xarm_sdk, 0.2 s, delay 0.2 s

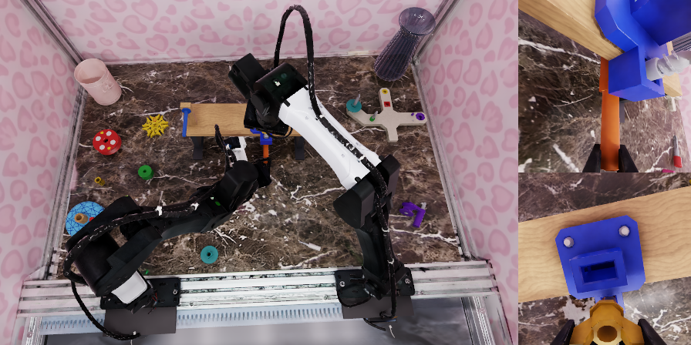R 393 -38 178, 27 0 -96, -22 -97 -6, 51. L 326 -34 85, 70 -52 -49, -4 -71 70, 13. Camera 5 -2 879, 34 -1 -94, -4 -100 0
right.set_servo_cartesian([392.6, -37.7, 178.0, -176.2, -15.0, -14.0])
right.set_gripper_position(471)
left.set_servo_cartesian([326.5, -33.6, 85.1, 125.0, -31.5, 33.6])
left.set_gripper_position(123)

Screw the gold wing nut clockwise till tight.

right.set_servo_cartesian([391.7, -38.0, 151.1, -179.7, -13.6, -36.5])
right.set_gripper_position(343)
left.set_servo_cartesian([326.5, -33.4, 85.0, 125.0, -31.5, 33.6])
left.set_gripper_position(0)
